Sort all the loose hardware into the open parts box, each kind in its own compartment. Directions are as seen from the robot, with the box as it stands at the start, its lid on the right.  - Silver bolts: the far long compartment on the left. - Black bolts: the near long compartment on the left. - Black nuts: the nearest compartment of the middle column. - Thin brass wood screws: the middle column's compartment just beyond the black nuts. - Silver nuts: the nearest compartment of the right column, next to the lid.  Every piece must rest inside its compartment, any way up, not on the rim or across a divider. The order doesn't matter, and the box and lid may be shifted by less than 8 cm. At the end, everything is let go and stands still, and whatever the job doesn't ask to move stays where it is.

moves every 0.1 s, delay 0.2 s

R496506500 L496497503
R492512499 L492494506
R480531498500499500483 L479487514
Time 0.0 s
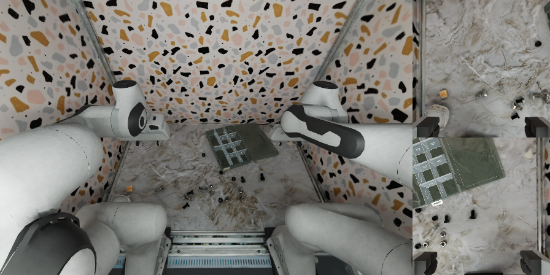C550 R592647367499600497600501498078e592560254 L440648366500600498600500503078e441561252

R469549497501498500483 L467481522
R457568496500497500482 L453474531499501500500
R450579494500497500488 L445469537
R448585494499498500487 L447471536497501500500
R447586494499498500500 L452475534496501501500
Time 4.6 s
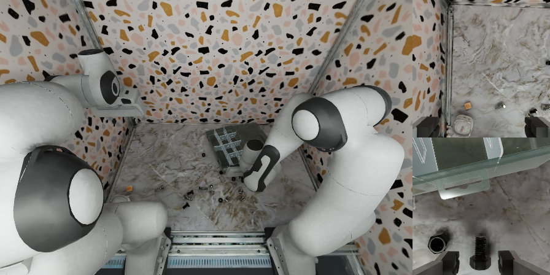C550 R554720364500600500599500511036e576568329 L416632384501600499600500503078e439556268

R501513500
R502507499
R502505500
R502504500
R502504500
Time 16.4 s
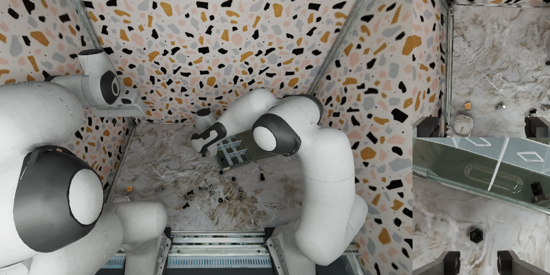C550 R499711404501600498558498419034e555583337 L416632384500600500600500503078e439556268

R494536509
R495525508
R496517508
R498511506
R499507505
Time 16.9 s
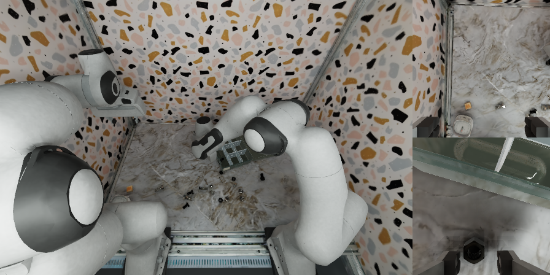C550 R499722404500600497558498419034e553590341 L416632384500600500600500503078e439556268

R499506505
R499506505
R499506505
R499506504
R500506504
R500505503
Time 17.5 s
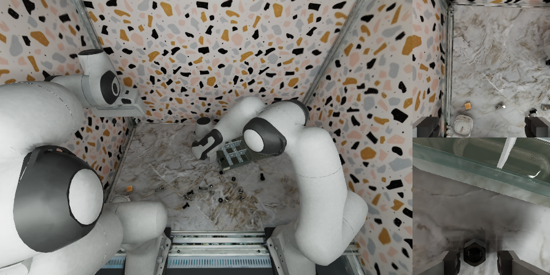C550 R499723404500600498558499419034e552591341 L416632384500600500600500503078e439556268

R499503502
R498501501
R497500501
R497499501
hold
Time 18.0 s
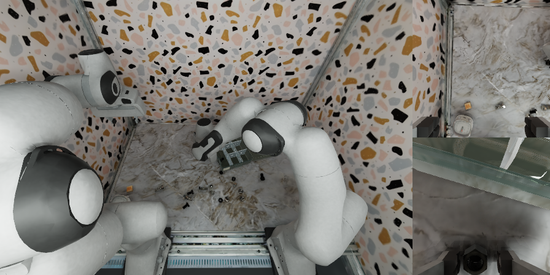C550 R499724405500600499559499419034e552591342 L416632384500600500600500503078e439556268

hold
hold
hold
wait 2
R500500500500501500478
R500500500500501500478
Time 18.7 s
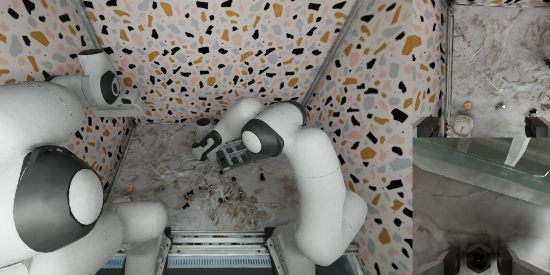C550 R499724405500600500559500419034e551592341 L416632384500600500600500503078e439556268

R500500500500501500492
R500499500500500500493
R500499500500500500493
R500499500
R500493500
R501486500
R505467498
R510449496500501500490
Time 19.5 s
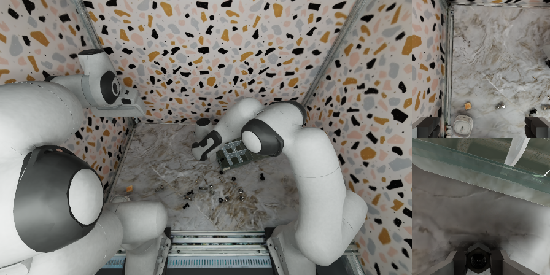C550 R498723406500600500558500419020e553589340 L416632384500600500600500503078e439556268

R529440489499505500490
R549438481499508500490
R573452471498512500490
R590466463498515500490
R596480460498517501490
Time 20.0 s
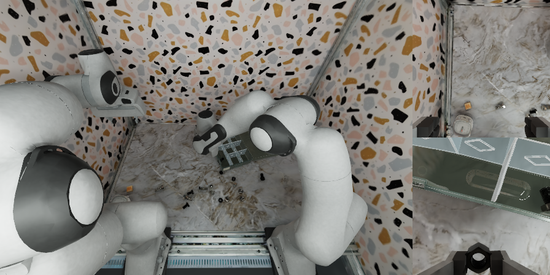C550 R509707406501600502552501415020e559580335 L416632384500600500600500503078e439556268

R595488459499517502490
R578491462499514503490
R562492466500511503490
R539493474500507503490
R522495480501504503490
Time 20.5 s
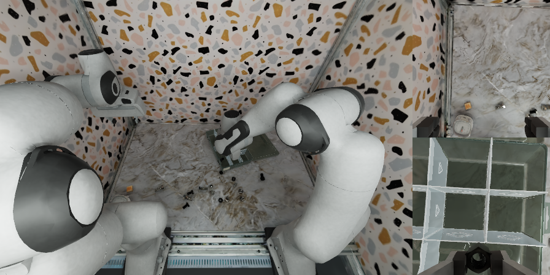C550 R537705398502600499536499407020e569570329 L416632384500600500600500503078e439556268

R510506485501501503490
R505516488
R504525490
R503532491
R502530493
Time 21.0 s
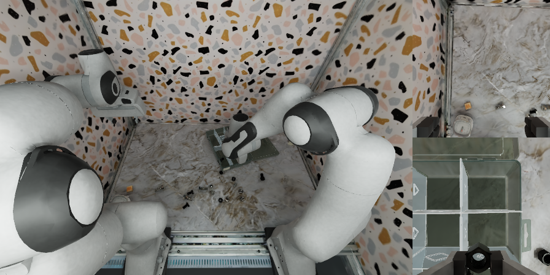C550 R542708394502600500533500405020e571568328 L416632384500600500600500503078e439556268

R502524494
R502520494
R502520493
R502520493
R502520493
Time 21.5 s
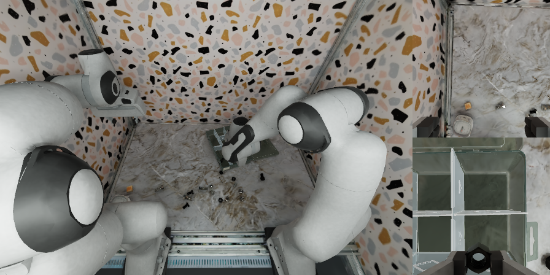C550 R542711394501600502532501405020e570570330 L416632384500600500600500503078e439556268

R503520491
R504520488
R505520488
R505520488
R505520488
R505520488
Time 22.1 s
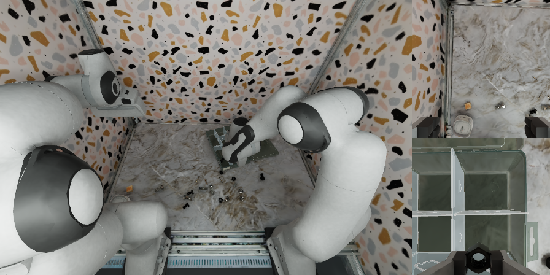C550 R542711394501600502532502405020e570570330 L416632384500600500600500503078e439556268

R505520488
R505520488
R505520488
R505520488
R505514488
R505508488
R505503488
R505498487
R505495488
R505492488
R505492488
R504492489
R504493489
R504493489
R504494489
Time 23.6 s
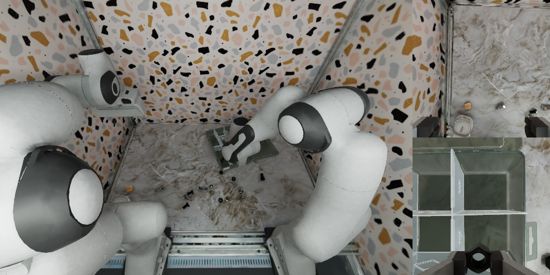C550 R542710394501600502532502405020e570569329 L416632384500600500600500503078e439556268

R504494489
R504494490
R503495492
R502497495
R501499498
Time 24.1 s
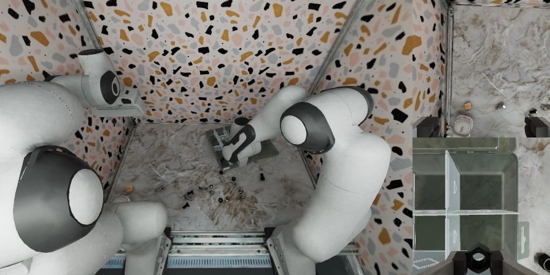C550 R543709392500600500533500406020e571568328 L416632384500600500600500503078e439556268

hold
R500501502
R500502502
R499502502
R499502502
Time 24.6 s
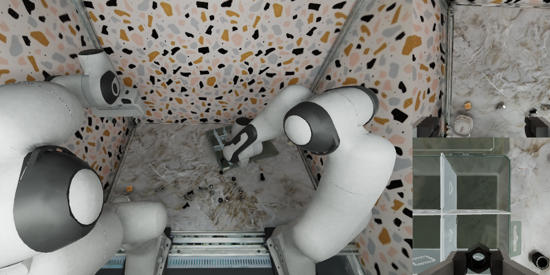C550 R543708391500600500533500406020e572568327 L416632384500600500600500503078e439556268

R499502502
R499502502
R499502502
R499502502
R499502502
R499502502
R499502502
R499502502
R499501502
hold
R499506502
R498511504
R498516503
R499519503
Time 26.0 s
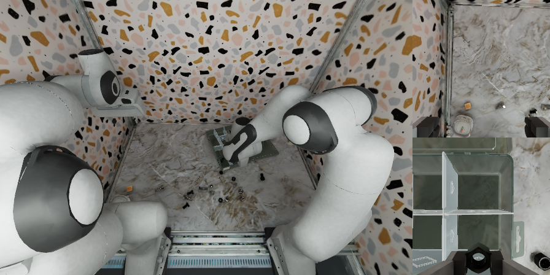C550 R543709392500600500533500406020e571569328 L416632384500600500600500503078e439556268

R500518501
R501515499
R501509500
R500504501
hold
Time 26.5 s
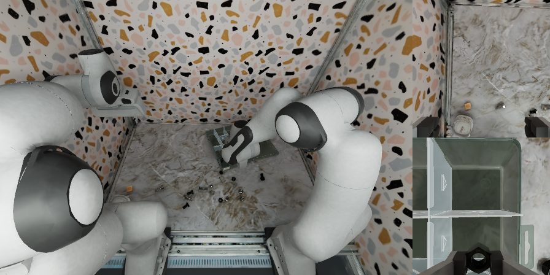C550 R543715391501600498533498406020e569572332 L416632384500600500600500503078e439556268

R500499502
R500499502
hold
hold
R501500498
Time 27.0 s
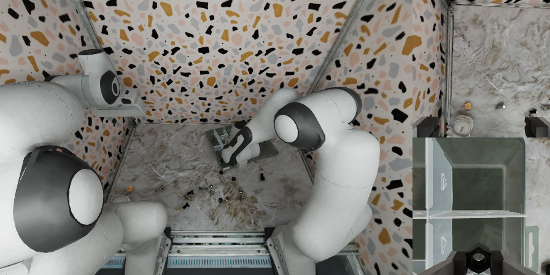C550 R543715392500600500533500406020e569572332 L416632384500600500600500503078e439556268

R501501497
R501500497
R501500497
hold
hold
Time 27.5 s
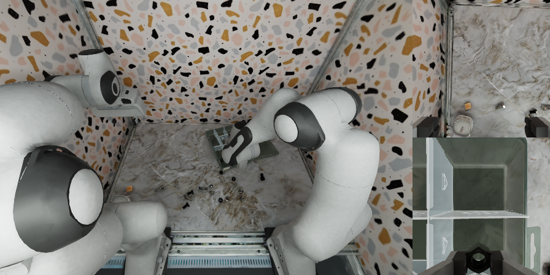C550 R543716392500600500533500406020e569572332 L416632384500600500600500503078e439556268

hold
hold
hold
R500499500500501500514
R500499500500501500506
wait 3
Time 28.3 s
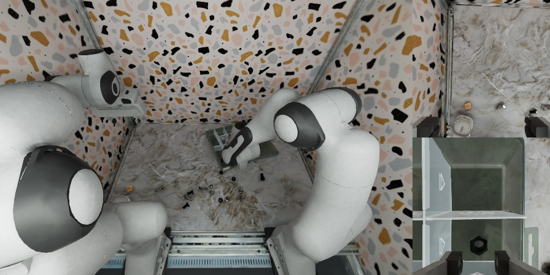C550 R543716391500600500533500406021e569572332 L416632384500600500600500503078e439556268

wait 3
R500492500
R500486499
R499474498500500499500
R499464496499499499500
R489466489498494499500
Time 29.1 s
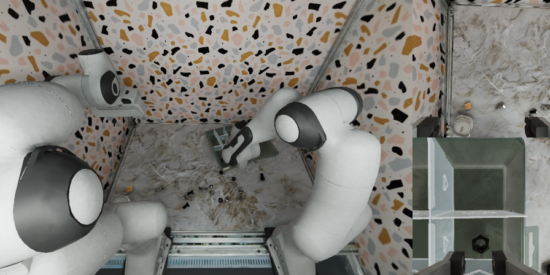C550 R543713392499600501533502406025e570570330 L416632384500600500600500503078e439556268

R479471482498490498500
R459482471499481498500
R443492462499473498500
R432498456499468497496
R428501454499465497500
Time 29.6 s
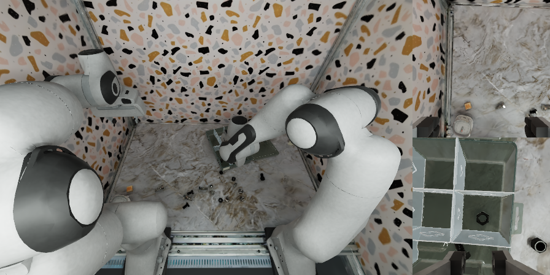C550 R529704385498600501549502413023e569566323 L416632384500600500600500503078e439556268

R427501457499464497500
R427501461499464497500
R433502470499467497500
R439505476500471496500
R455510485500478496500
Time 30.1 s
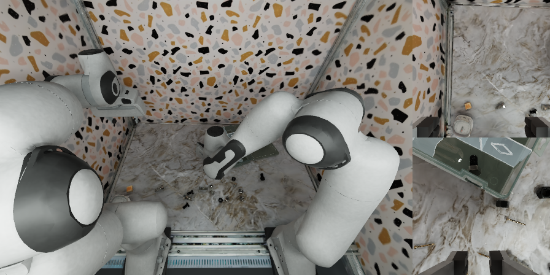C550 R503702368497600501578503438020e563566319 L416632384500600500600500503078e439556268

R468515492500483496500
R483515500499489496500
R492513505499493496500
R496509507500495496500
R497507507500496497500
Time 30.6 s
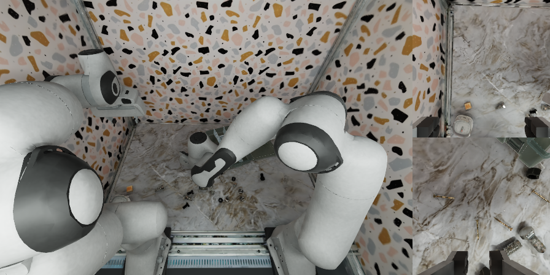C550 R491704362497600500588502453020e558569319 L416632384500600500600500503078e439556268

R498505506500497497500
R499505506500498497500
R499504505
R500503503
hold
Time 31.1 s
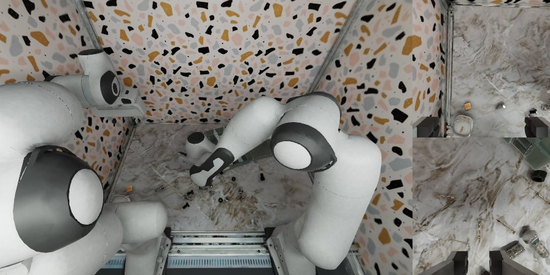C550 R491706364500600500590500456020e557570320 L416632384500600500600500503078e439556268

hold
R500499498
R500498498
R500498498
R500498498
R500498499
R500498499
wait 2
R501498500
R501498500
hold
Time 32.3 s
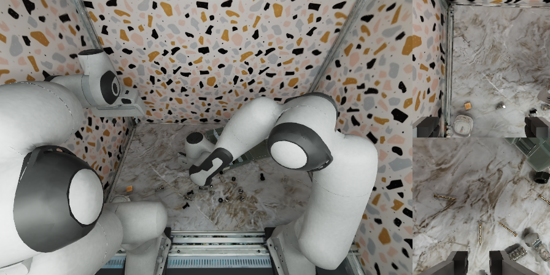C550 R491706364500600500590499456020e556571320 L416632384500600500600500503078e439556268

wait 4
R501500499
R499507500
R496513502
R495527502
R494540502
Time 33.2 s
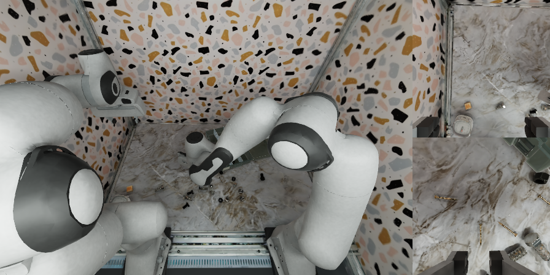C550 R491706364501600500590499456020e555572321 L416632384500600500600500503078e439556268

R493547504
R492550505
R492543505
R492535505
R492525505
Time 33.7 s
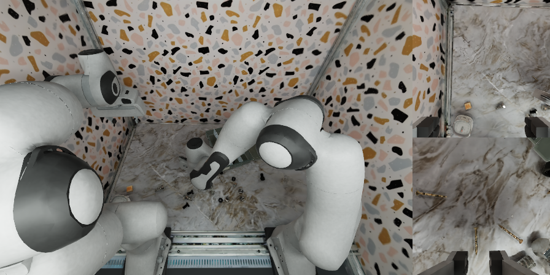C550 R492717363502600499590497456020e551576324 L416632384500600500600500503078e439556268

R493518504501499503500
R493514504501499503500
R494512504
R495512503
R496512502
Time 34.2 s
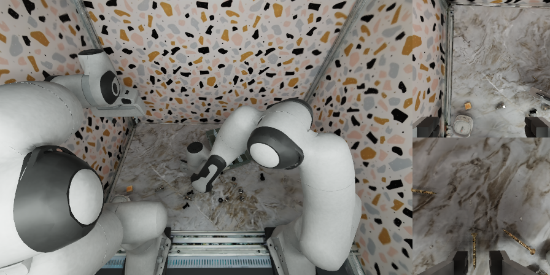C550 R492722363502600499590498456020e548580326 L416632384500600500600500503078e439556268

R496512503
R496511503
R496510503
R496509503
R495509503
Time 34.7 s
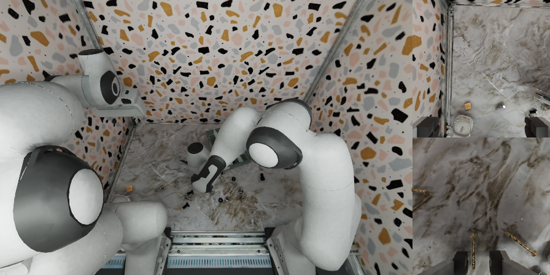C550 R492722363502600499590498456020e548580327 L416632384500600500600500503078e439556268

R496509502
R497507502
R497504502
R498501502
R499499502
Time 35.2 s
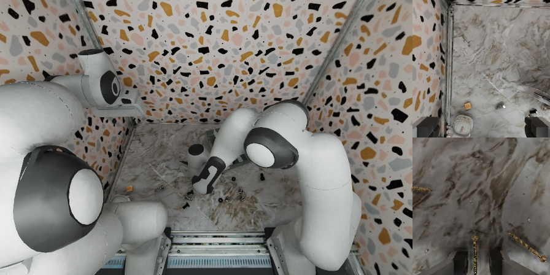C550 R491725363500600500590500456020e547582328 L416632384500600500600500503078e439556268

hold
hold
hold
hold
R501499500500500500481
R501499500500500500481
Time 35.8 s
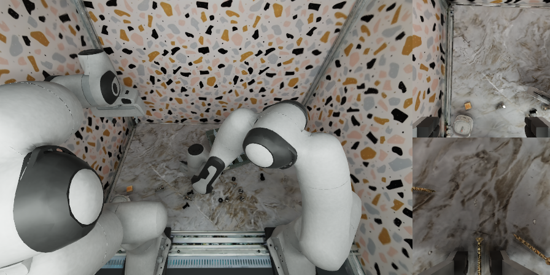C550 R491725364500600500590500456012e546582328 L416632384500600500600500503078e439556268

hold
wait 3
R502493501
R503486502
R513468512500502500498
R523451520
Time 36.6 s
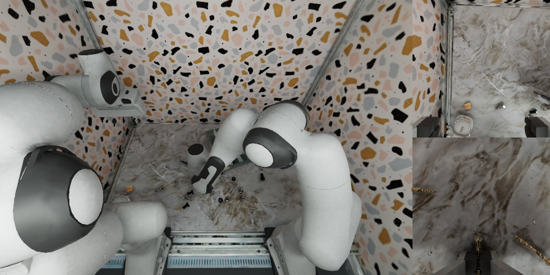C550 R491725364500600500590500456002e548581328 L416632384500600500600500503078e439556268

R541442534499504499498
R556439543499505499498
R567452548498506499498
R570466549497506500498
R570481548497506500498
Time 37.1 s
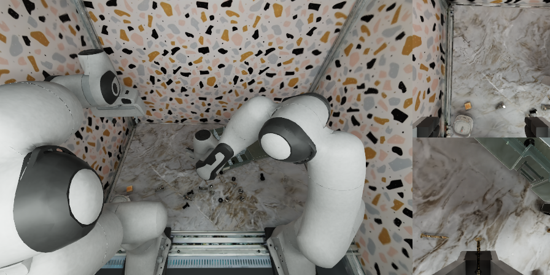C550 R506708383500600503587501450002e560574328 L416632384500600500600500503078e439556268

R567491548497506500498
R561496546497506500498
R555497546497505500498
R541497539497504501498
R529499532497503501498
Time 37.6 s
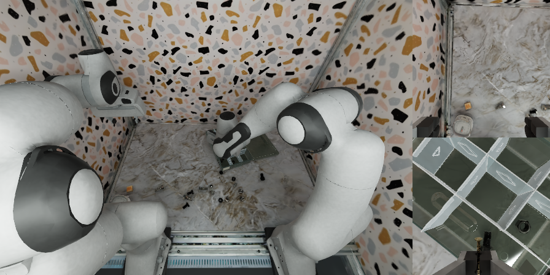C550 R533704404501600503583501444002e571571332 L416632384500600500600500503078e439556268

R514502518496502501498
R503503508496501501498
R495511502496501502498
R493517499497500502498
R493526499497500502498
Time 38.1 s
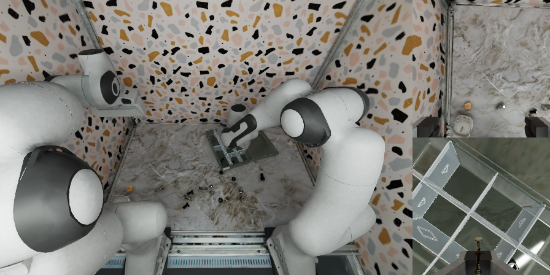C550 R541705411502600502581500441002e574573336 L416632384500600500600500503078e439556268

R493532499
R493535501
R493536502
R493529502
R494522503
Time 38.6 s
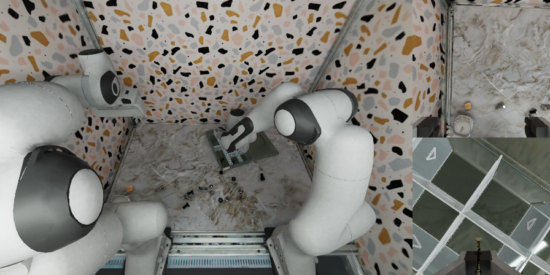C550 R541714410501600500581499441002e572577339 L416632384500600500600500503078e439556268

R494512504
R494505504
R494501503
R495500503
R496501499
